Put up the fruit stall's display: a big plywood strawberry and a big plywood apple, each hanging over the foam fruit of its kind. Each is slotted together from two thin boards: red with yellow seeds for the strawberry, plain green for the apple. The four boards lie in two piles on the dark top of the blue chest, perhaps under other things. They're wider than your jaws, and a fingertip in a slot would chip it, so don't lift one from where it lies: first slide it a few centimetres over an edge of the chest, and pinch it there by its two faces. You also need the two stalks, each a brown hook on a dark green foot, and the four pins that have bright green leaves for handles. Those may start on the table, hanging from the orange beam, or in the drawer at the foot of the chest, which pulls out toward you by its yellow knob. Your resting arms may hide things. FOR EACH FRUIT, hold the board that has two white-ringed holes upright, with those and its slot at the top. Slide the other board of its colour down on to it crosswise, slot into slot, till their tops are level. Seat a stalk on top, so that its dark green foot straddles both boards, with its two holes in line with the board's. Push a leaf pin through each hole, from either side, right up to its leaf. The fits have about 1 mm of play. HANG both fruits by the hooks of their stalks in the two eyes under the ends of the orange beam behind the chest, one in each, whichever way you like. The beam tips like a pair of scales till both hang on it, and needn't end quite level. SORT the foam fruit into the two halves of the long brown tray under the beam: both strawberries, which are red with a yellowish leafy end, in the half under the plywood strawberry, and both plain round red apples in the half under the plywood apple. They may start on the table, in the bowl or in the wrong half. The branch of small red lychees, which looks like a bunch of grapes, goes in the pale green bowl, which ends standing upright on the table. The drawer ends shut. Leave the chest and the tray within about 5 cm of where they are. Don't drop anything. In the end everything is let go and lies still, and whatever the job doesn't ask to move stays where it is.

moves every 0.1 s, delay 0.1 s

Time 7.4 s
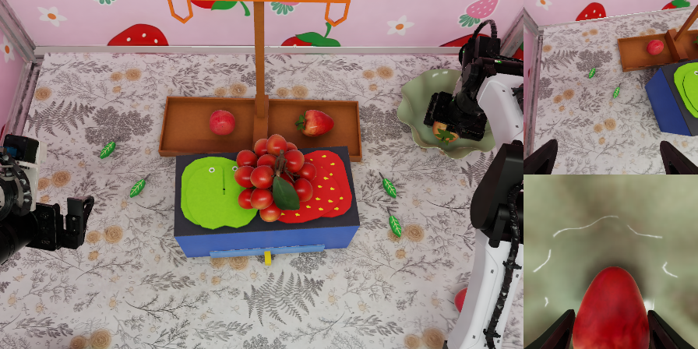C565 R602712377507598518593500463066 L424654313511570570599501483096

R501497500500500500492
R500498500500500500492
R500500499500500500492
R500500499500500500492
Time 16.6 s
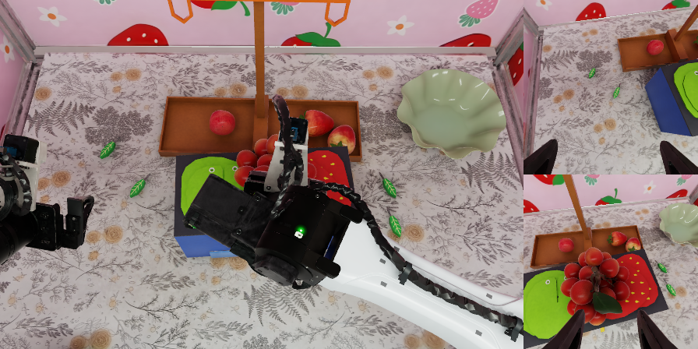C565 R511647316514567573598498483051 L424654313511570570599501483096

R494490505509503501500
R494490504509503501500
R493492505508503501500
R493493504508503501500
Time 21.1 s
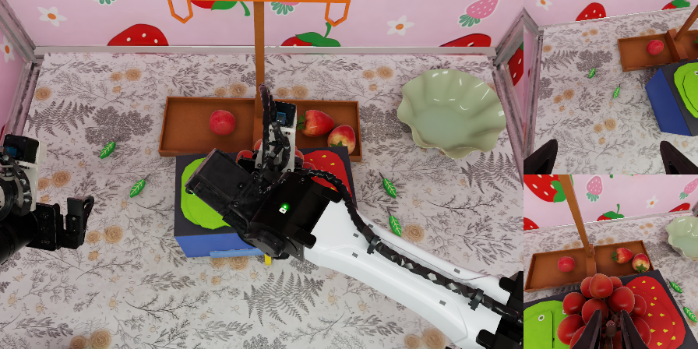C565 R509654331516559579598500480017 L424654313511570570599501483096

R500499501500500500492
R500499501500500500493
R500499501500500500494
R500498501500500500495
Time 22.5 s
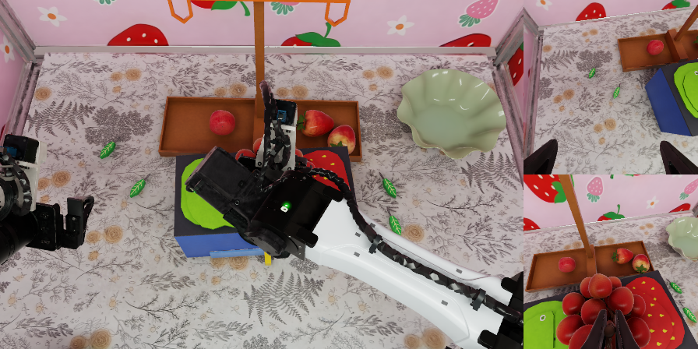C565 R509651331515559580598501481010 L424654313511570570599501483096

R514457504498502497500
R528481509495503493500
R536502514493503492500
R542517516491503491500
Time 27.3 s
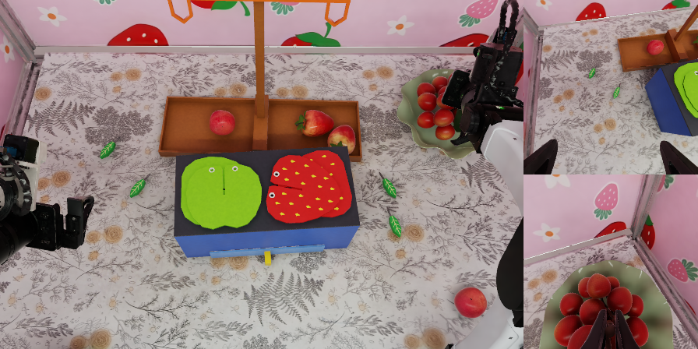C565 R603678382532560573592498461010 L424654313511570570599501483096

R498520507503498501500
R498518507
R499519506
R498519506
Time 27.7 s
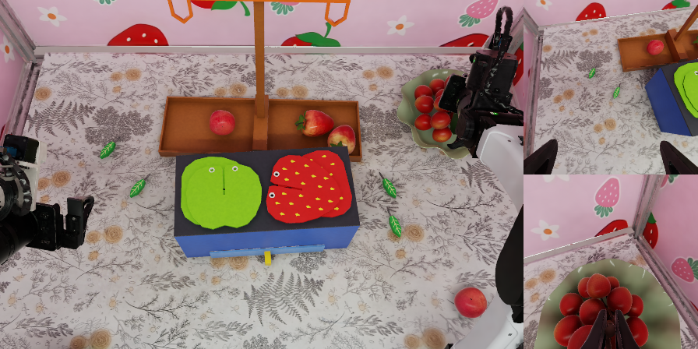C565 R603681383531559574592499462010 L424654313511570570599501483096

R498520505
R498518504
R498517503
R498515503
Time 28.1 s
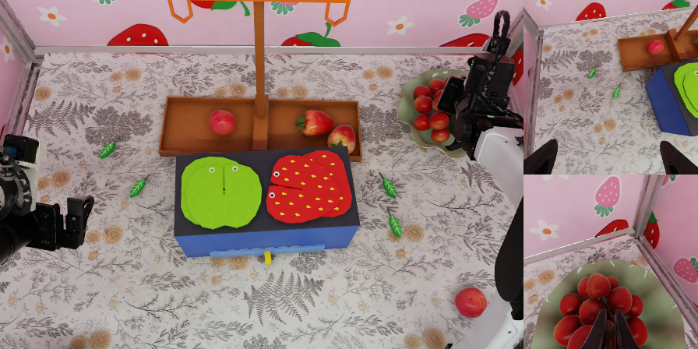C565 R603683384531558575592499462010 L424654313511570570599501483096

R498515503
R497515503
R497515503
R497513502
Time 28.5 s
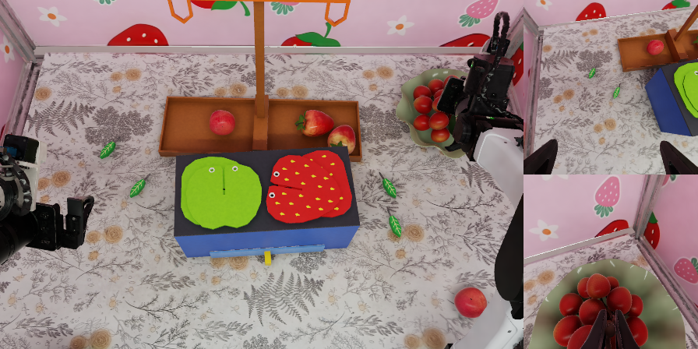C565 R603684384531558575592500462010 L424654313511570570599501483096

R498509501
R498503501
hold
hold
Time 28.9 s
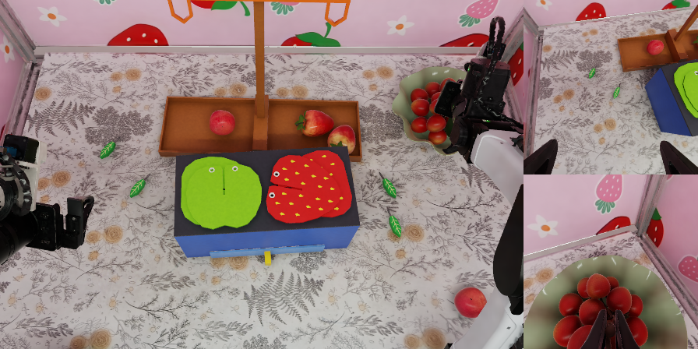C565 R603686384530558576593500463010 L424654313511570570599501483096

hold
hold
R500500500499500500530
R500500500499500500530
R501500500499501500518
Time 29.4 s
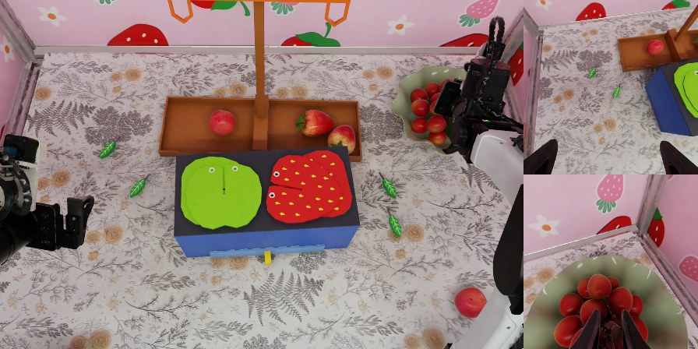C565 R603687384530558576593500463039 L424654313511570570599501483096

hold
hold
R501499499
R497479490
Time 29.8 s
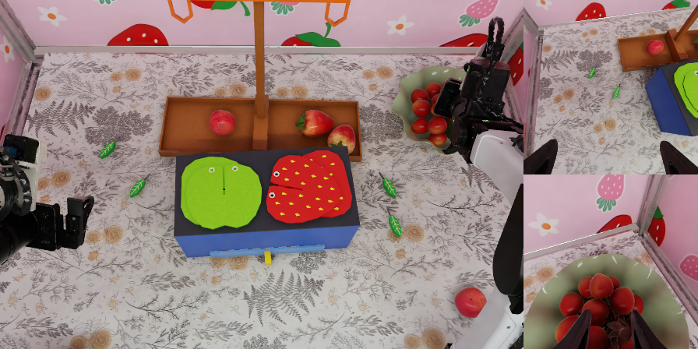C565 R603687384530559575593500463039 L424654313511570570599501483096

R494460480
R494455467499501500537
R493453458499501501537
R493468455497501502519
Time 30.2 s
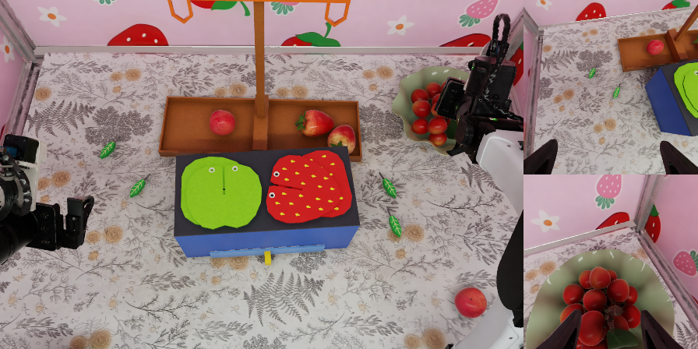C565 R602677378530560575593500463075 L424654313511570570599501483096

R494495451491501503500
R495513449488501504500
R496518447487501505500
R496514447489501506500
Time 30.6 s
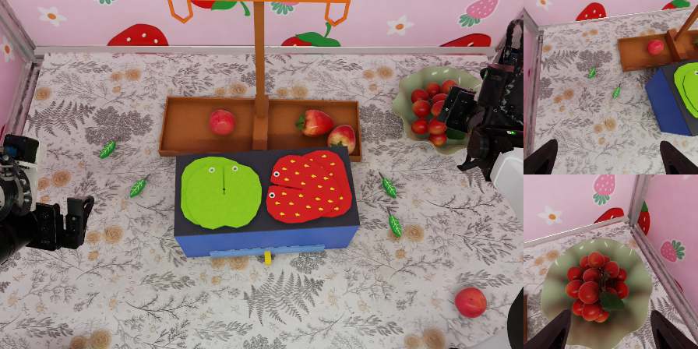C565 R600677364529567568593498463076 L424654313511570570599501483096

R496509448490500506500
R497508449491501506500
R497510448490501506500
R496513447489500506500
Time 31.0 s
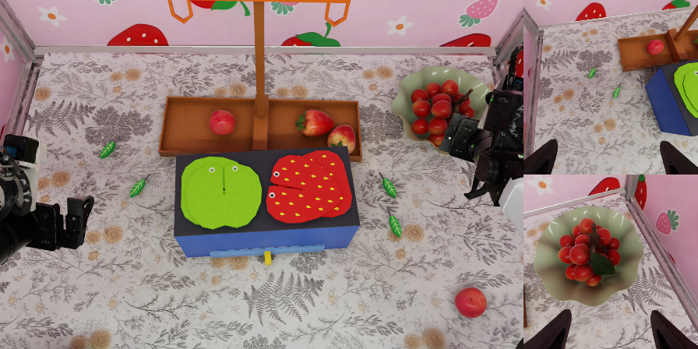C565 R599679350526574562593498463076 L424654313511570570599501483096

R495515447489500506500
R495515447488500506500
R494516447488500506500
R495516447488499506500
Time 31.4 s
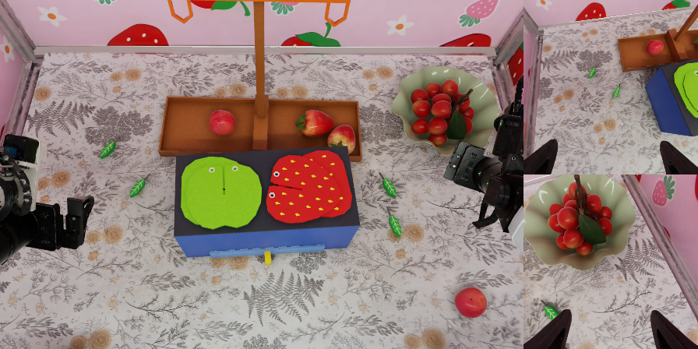C565 R599681338523580556593499463076 L424654313511570570599501483096

R495517445487499506500
R494517445487499506500
R493517446487498506500
R492518445486498506500
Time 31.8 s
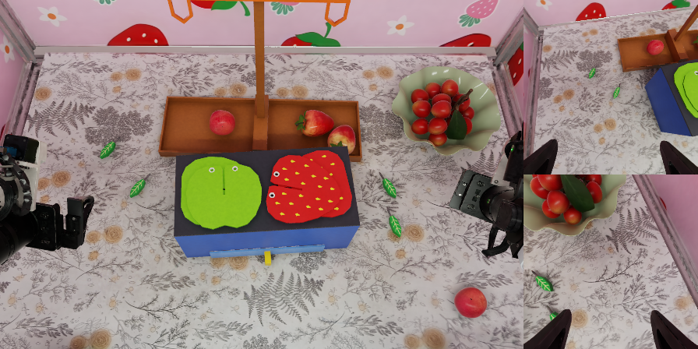C565 R599684322520586547592500462076 L424654313511570570599501483096

R492519444486498506500
R492519444486498506500
R492520443486497506500
R491519443485497506500
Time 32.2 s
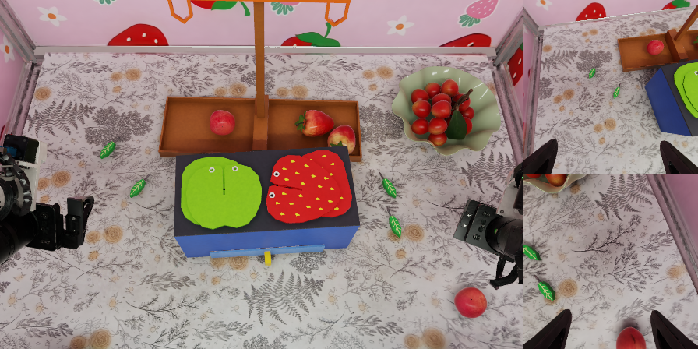C565 R599688308517591538592500461076 L424654313511570570599501483096

R490519446486497506500
R490516458488497506500
R490516463489497506500
R490515467490497505500
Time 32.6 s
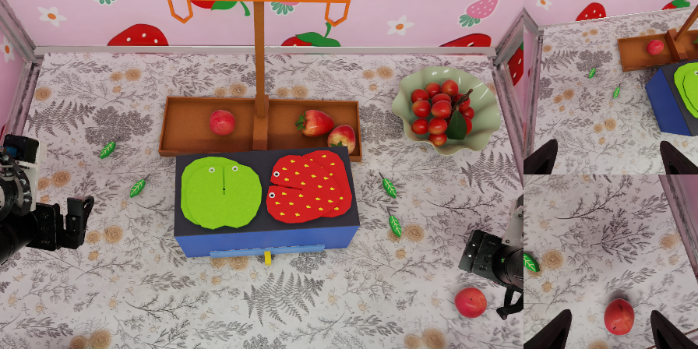C565 R599690297515594531592498461076 L424654313511570570599501483096

R490514467490497505500
R490512470491497505500
R491511474492498505500
R491512476493498505500
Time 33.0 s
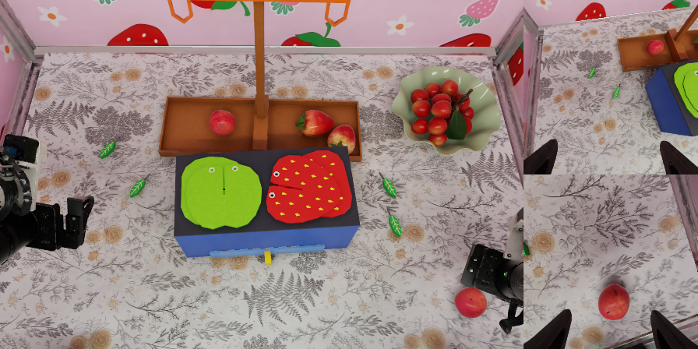C565 R599692290513596525592498462076 L424654313511570570599501483096

R491511478494498504500
R491511479494498504500
R490510480494498504500
R491510480494498505500
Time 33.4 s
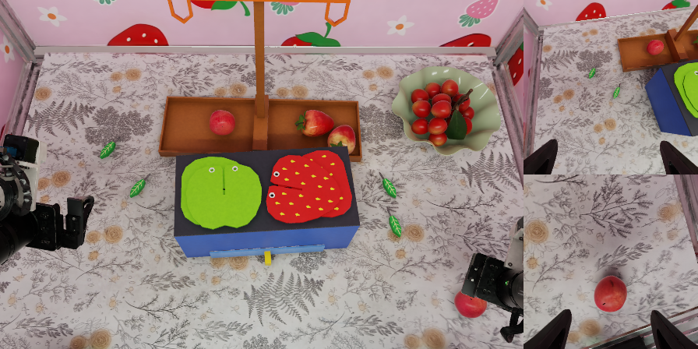C565 R599692287512596523592497462076 L424654313511570570599501483096

R491509483494498505500
R491509486495498504500
R490508488496498504500
R490508489496498504500
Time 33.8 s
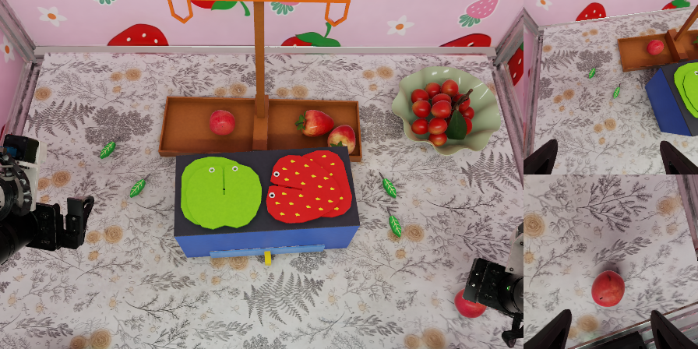C565 R599693285512597522592497462076 L424654313511570570599501483096

R491508489496499504500
R491508490496499504500
R492506491497499503500
R495503494498499502500
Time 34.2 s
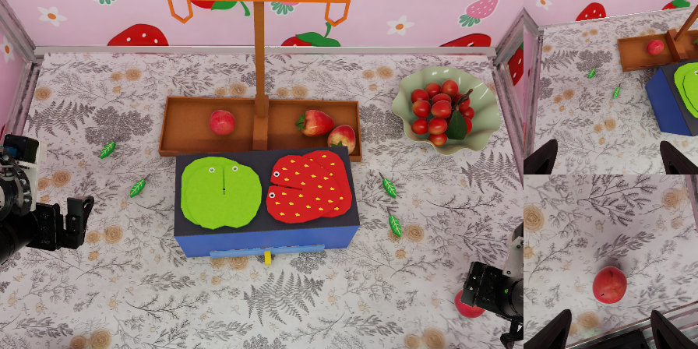C565 R597694284510597520593498463076 L424654313511570570599501483096

R497501497
hold
hold
hold
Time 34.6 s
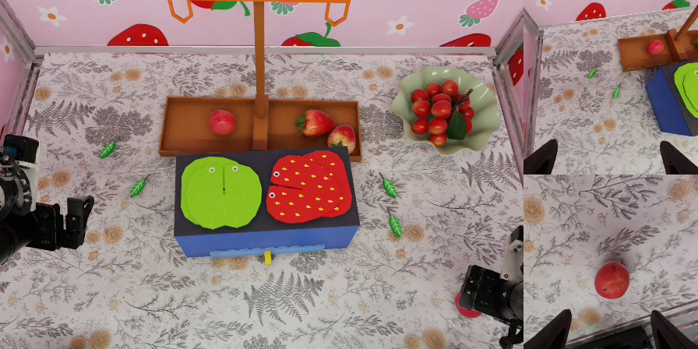C565 R596694282508598519593499463076 L424654313511570570599501483096

hold
R501514502
R502525503
R503525504
R505520509503500498500
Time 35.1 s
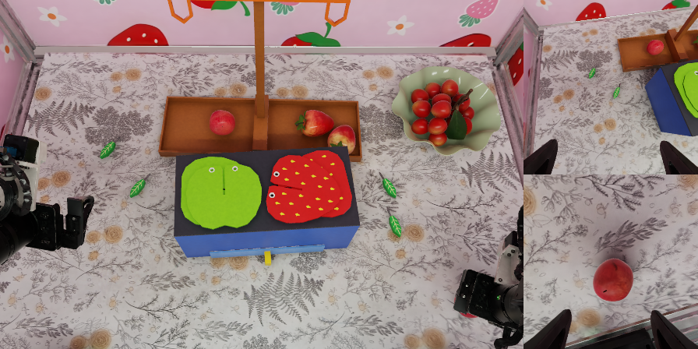C565 R595701280506599515593500463076 L424654313511570570599501483096

R507515512505500497500
R507516511504500497500
R506513510503501498500
R506510510504500498500
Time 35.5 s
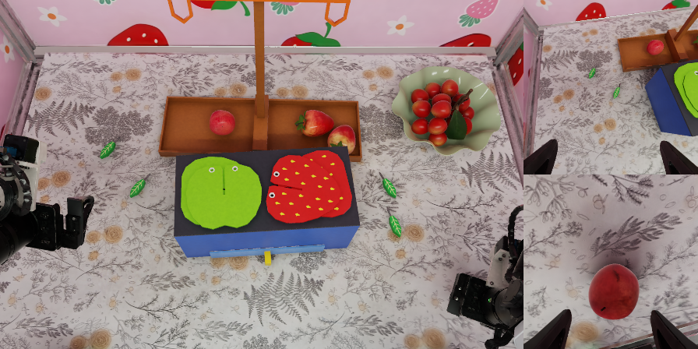C565 R596706281507598516593500463076 L424654313511570570599501483096

R506508510504501498500
R506507509504500498500
R505507509503500498500
R504507508503500498500
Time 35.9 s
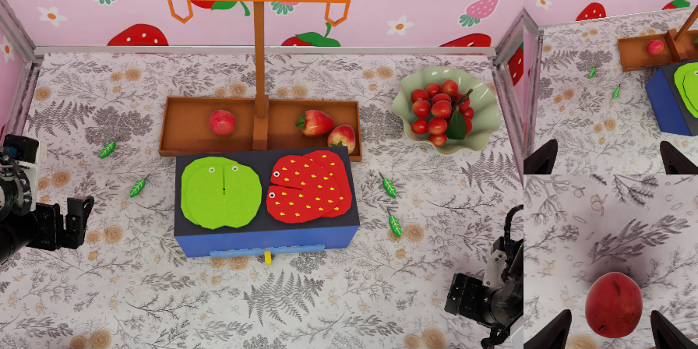C565 R596710282507598517593500464076 L424654313511570570599501483096

R504507508503500498500
R504504507503501498500
R505501507502501498500
R504499506
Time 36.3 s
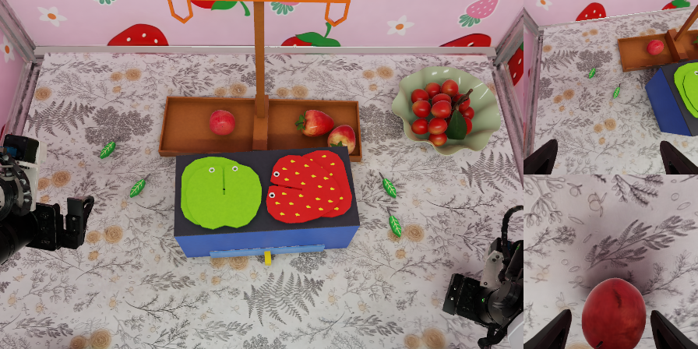C565 R596712283507598518593500464076 L424654313511570570599501483096

R504499505
R504499505502501499495
R504499505502501499495
R503499504502501499492
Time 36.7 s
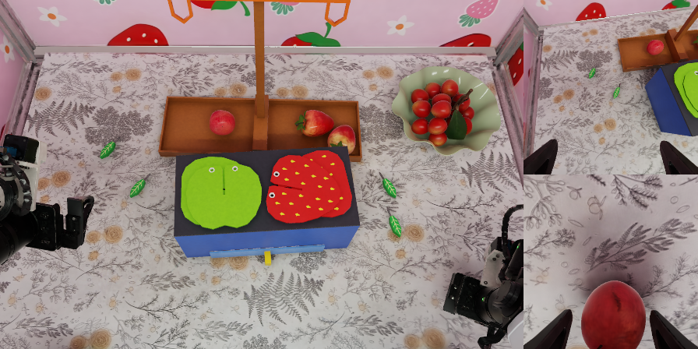C565 R597712283507598518593500464073 L424654313511570570599501483096

R502499503501500499492
R501499502501500499492
R501499501501501499492
R501499500500501500492
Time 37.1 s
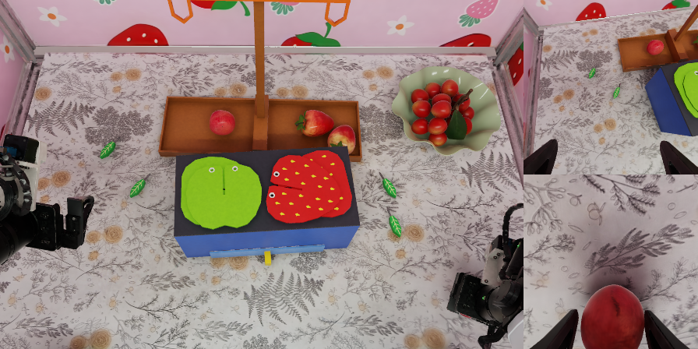C565 R597712284508598519593499464060 L424654313511570570599501483096

R500500500500500500492
R500500499500500500492
R500499500500500500492
R500500499500500500492
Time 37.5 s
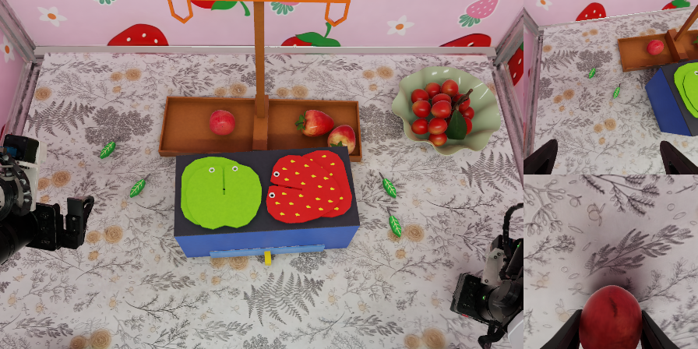C565 R597712284508598519593499463051 L424654313511570570599501483096

R500500499500500500492
R500500500500500500492
R500500499499500500495
R499500499499500500495
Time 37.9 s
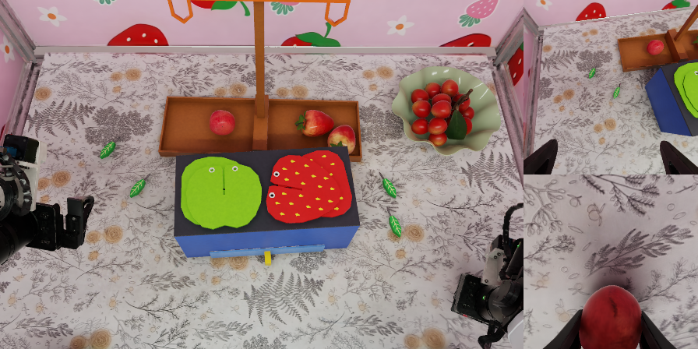C565 R597712284508598519593499463049 L424654313511570570599501483096

R500500500500500500506
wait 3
R499485498
R499471496
R494454499501499500500
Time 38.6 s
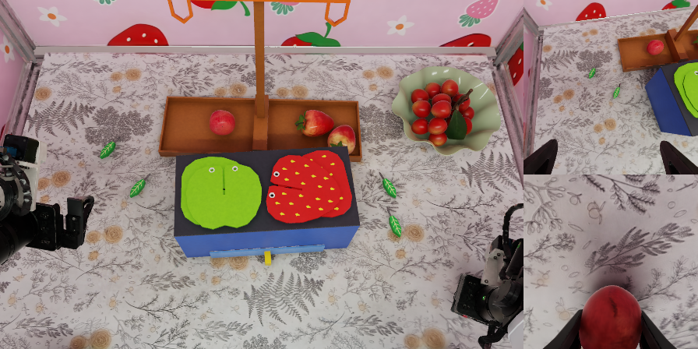C565 R597711284508598519593500463049 L424654313511570570599501483096

R489445501501497500500
R473450508501493501500
R460456514502489501500
R453461519503488501500
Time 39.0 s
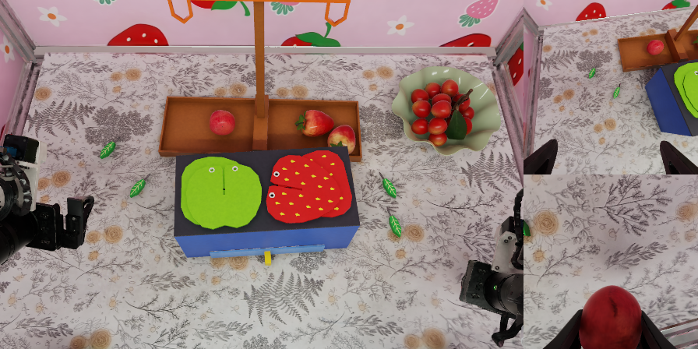C565 R590692289507596527597500474049 L424654313511570570599501483096

R455461523505490500500
R458460528506492499500
R459460531507493499500
R465465530507494498500
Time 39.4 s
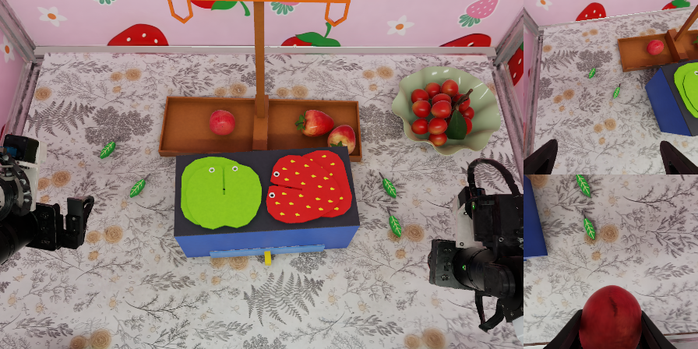C565 R575681297501595532600502491049 L424654313511570570599501483096

R470470528508496498500
R474474526508496498500
R483480520507498499500
R482480523508496499500
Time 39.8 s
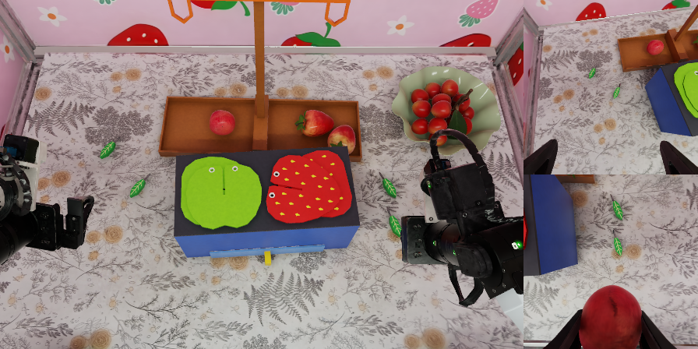C565 R563673305498593536600501502049 L424654313511570570599501483096

R477480527509494499500
R469476533511491499500
R477479528511494500500
R477480530511494500500
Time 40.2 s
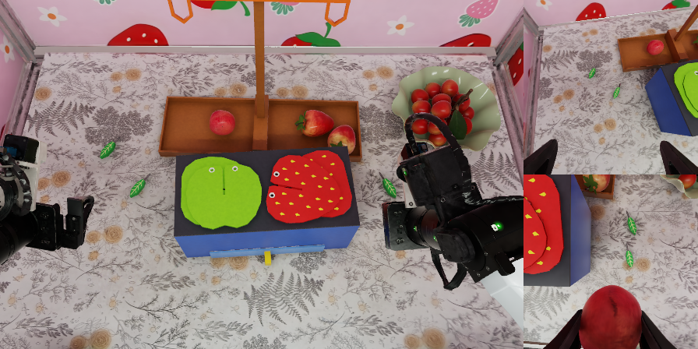C565 R556670310497592538600500509049 L424654313511570570599501483096

R474481531512493500500
R466479537512490500500
R474482530511492500500
R474480532512492501500
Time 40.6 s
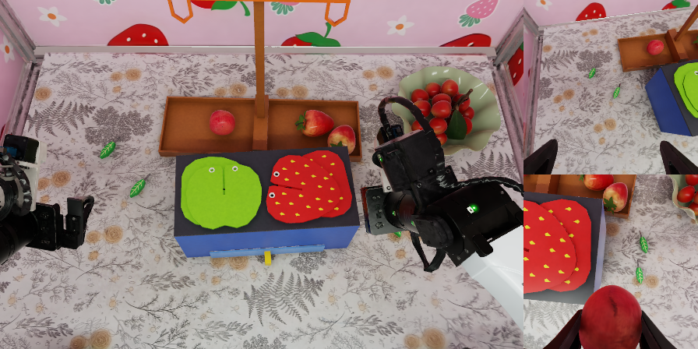C565 R547668318493590543598499518049 L424654313511570570599501483096

R471479533513490500500
R464478538514488500500
R471481531512491500500
R472481531512491501500
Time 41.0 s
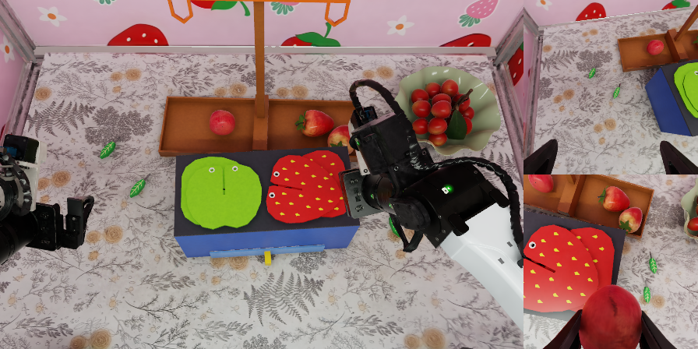C565 R540666324490588547597498526049 L424654313511570570599501483096

R470479533513490501500
R463478538514488501500
R469481531512490501500
R469482530512490501500
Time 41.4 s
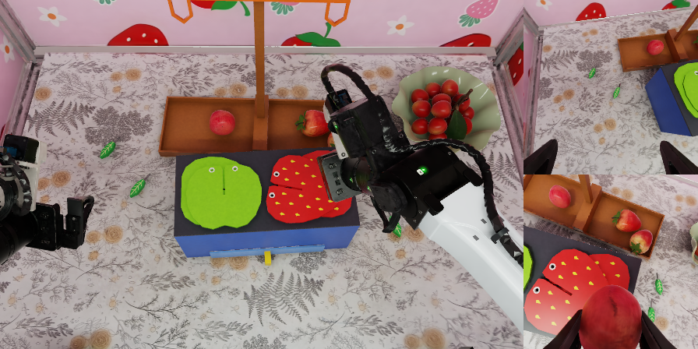C565 R530664333485585551593495535049 L424654313511570570599501483096

R466482532512489501500
R459481537513487502500
R467483530512490502500
R467485529511489502500
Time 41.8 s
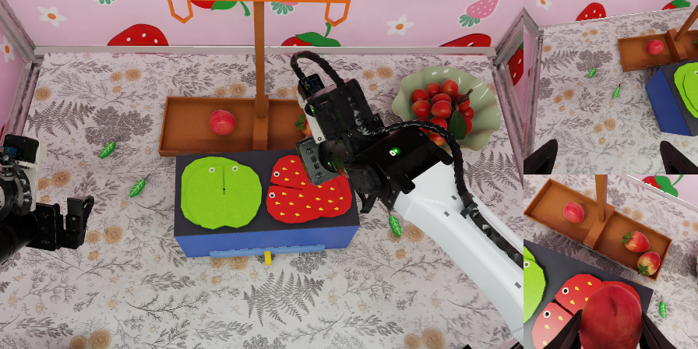C565 R522663341481582554590492543049 L424654313511570570599501483096

R464484530512489503500
R456484536513487503500
R464487528511489503500
R464488527511489503500
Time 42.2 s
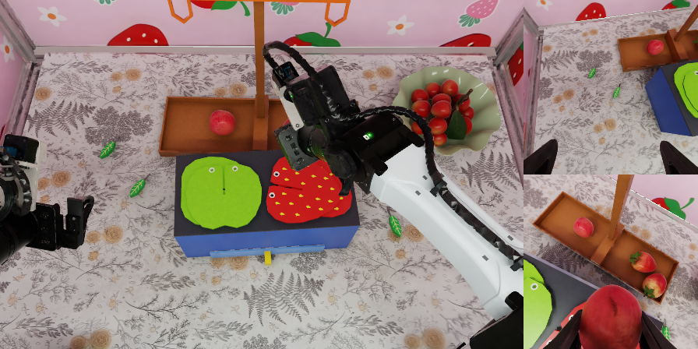C565 R514663347477580556586489550049 L424654313511570570599501483096

R462487529511489504500
R455486535512487504500
R463487527511489504500
R464489526510489504500
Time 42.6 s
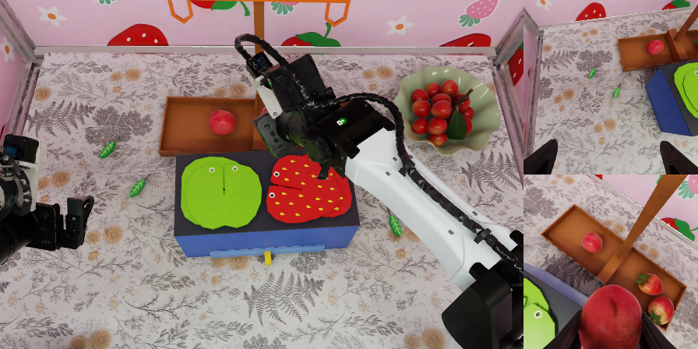C565 R504665356471577557580487558049 L424654313511570570599501483096

R463488527511489504500
R455487534512487504500
R463489526510490503500
R465496524509490502500
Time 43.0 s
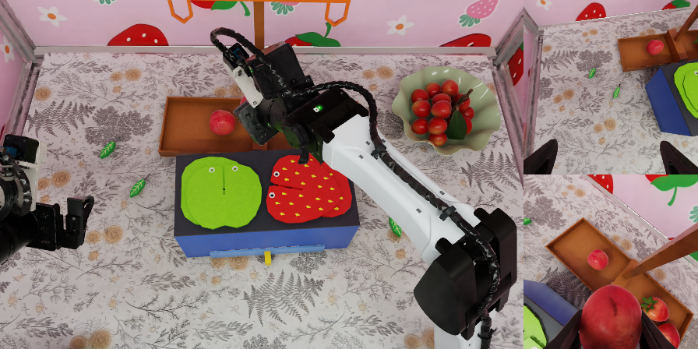C565 R495666363466574558575485564049 L424654313511570570599501483096

R466500524508490502500
R461502529508489502500
R466514525504490500500
R473523519500492498500
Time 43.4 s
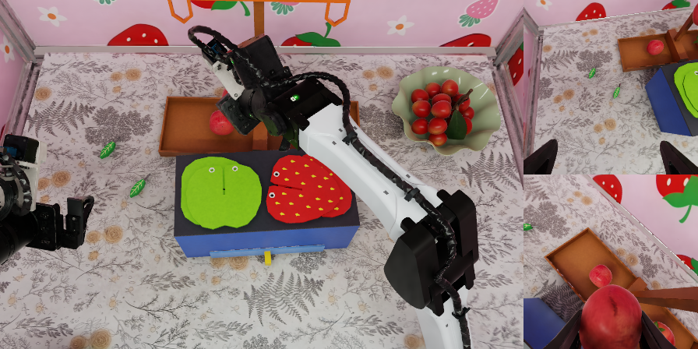C565 R486671371462573557570482569049 L424654313511570570599501483096

R483529511497494496500
R488531508495496495500
R493533505494497495500
R496533505494497495500
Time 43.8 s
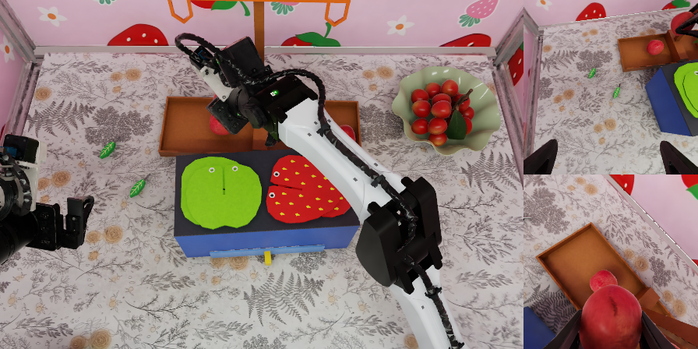C565 R483681374464577552567483572049 L424654313511570570599501483096

R500531503495497495500
R503527503495497496500
R504524502496498496500
R504521504497498497500
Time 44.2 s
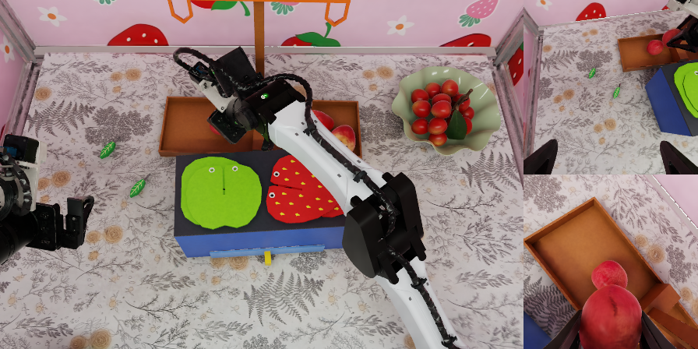C565 R483694373469584544565485575049 L424654313511570570599501483096

R504521503498498498500
R503520502498499498500
R502520501498499498500
R501521500
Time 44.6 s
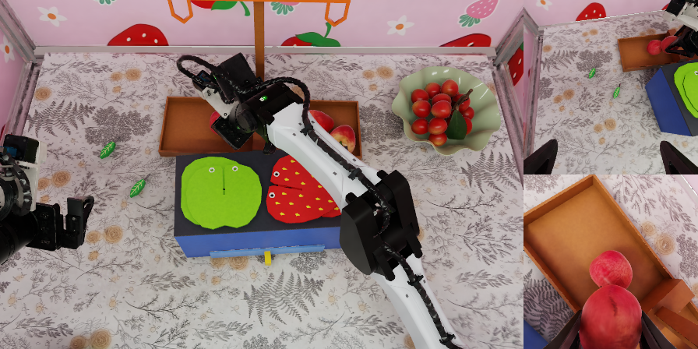C565 R485699373471586541564485575049 L424654313511570570599501483096

R501522500498498498500
R500517501
R500515501
R500514501499499499500
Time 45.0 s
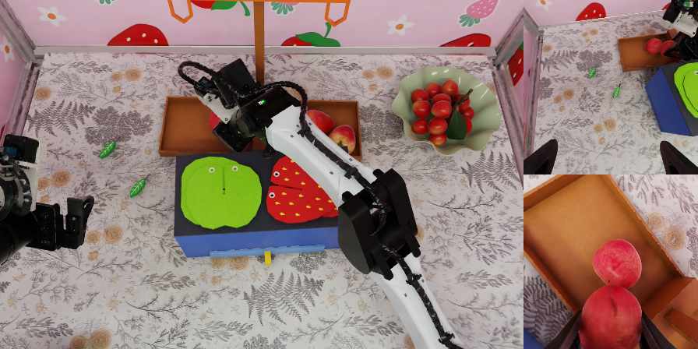C565 R485703372473588539564486576049 L424654313511570570599501483096

R500514501
R499512502500499500500
R499513501499499500500
R498511502
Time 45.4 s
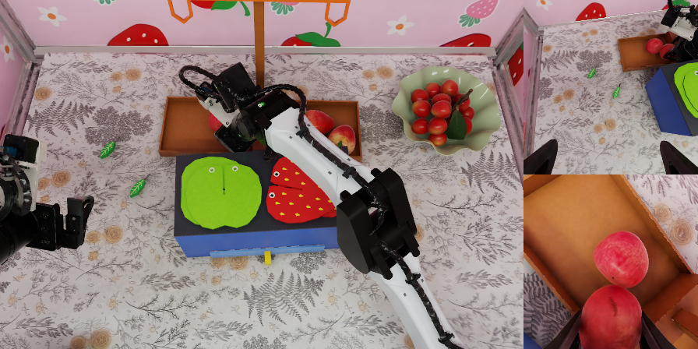C565 R486706371474589538564486576049 L424654313511570570599501483096

R498509503
R498507503
R498506503
R498505504
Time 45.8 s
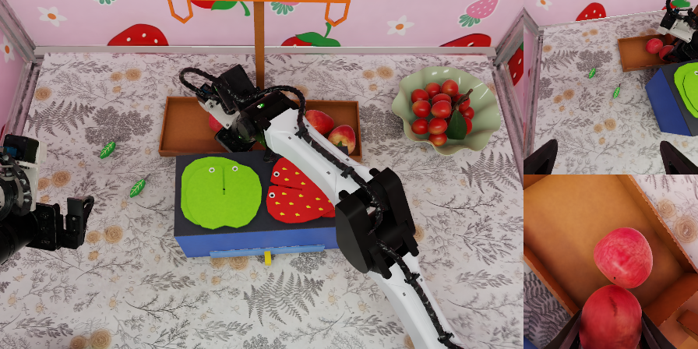C565 R486707371475589537563487576049 L424654313511570570599501483096

R498505503
R498505503
R499503503
R500501503
R500501502
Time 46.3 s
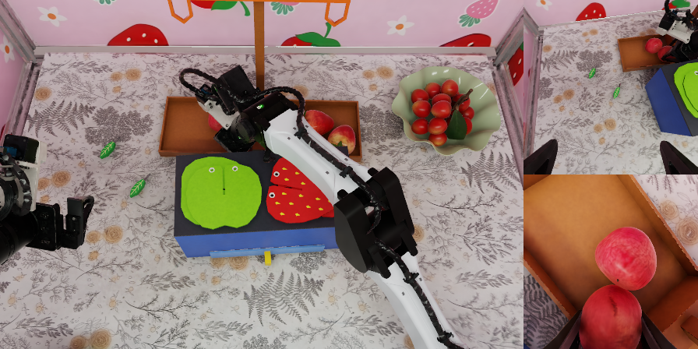C565 R485709371473589537563487576049 L424654313511570570599501483096

hold
hold
hold
hold
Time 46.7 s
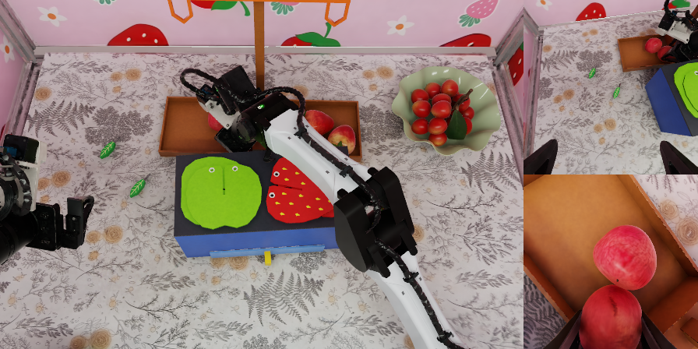C565 R486709372473589537563487577049 L424654313511570570599501483096

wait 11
R500498500500500500514 L512504493502500499460
R500498500500500500513 L524508485503498499460
R500499500500500500508 L533512478504497499460
L520508484504494499480
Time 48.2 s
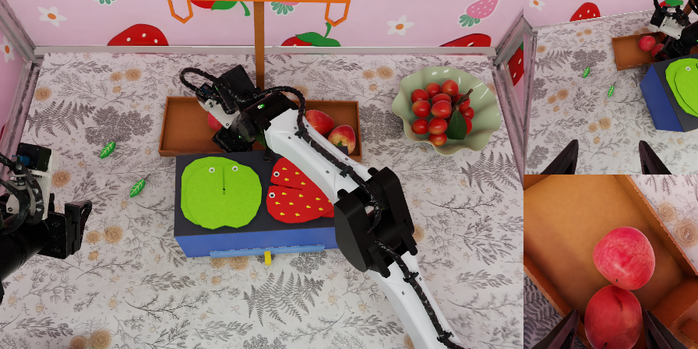C565 R485708372473589538563487576062 L433656308515569571597502477048

L514508488504490499489
L514509488505487498500
R501501499 L524514484505489499500
R501501499 L513508489504488498500
